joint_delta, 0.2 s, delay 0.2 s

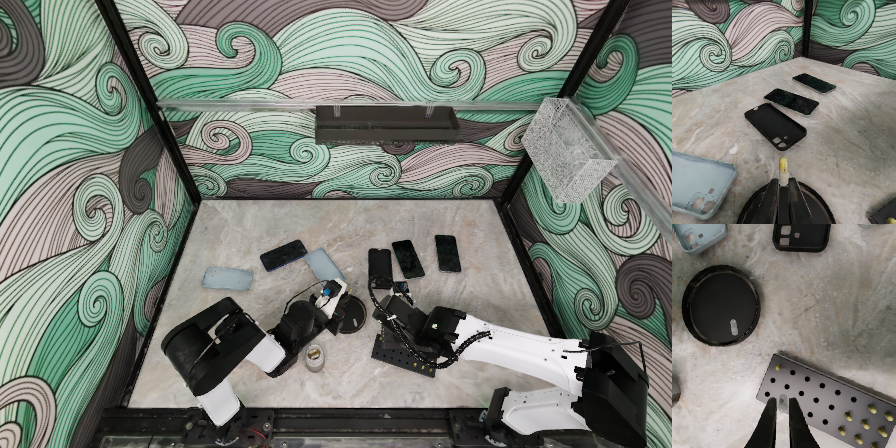R joints 58 78 47 -37 16 52, 198 -80 104, 44 15 -88, 8 -99 -13, 10. L joints -43 97 17 66 0 0, 284 34 116, 71 -67 -22, -69 -73 -1, 9. Camera -135 62 908, 64 0 -77, 0 -100 0

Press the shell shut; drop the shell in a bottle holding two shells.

R375522589545277196498 L500500500500500500498
